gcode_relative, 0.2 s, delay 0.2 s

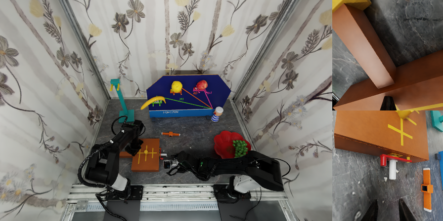R 174 28 68, 47 55 -69, 82 1 57, 27. L 218 267 63, -10 7 -99, 86 -50 -12, 0. Camera -119 86 912, 63 -2 -78, -1 -100 1

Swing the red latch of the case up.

T1 G91 G1 X-0.7 Y5.0 Z-2.4 A0.6 B0.0 C0.3 S26.9
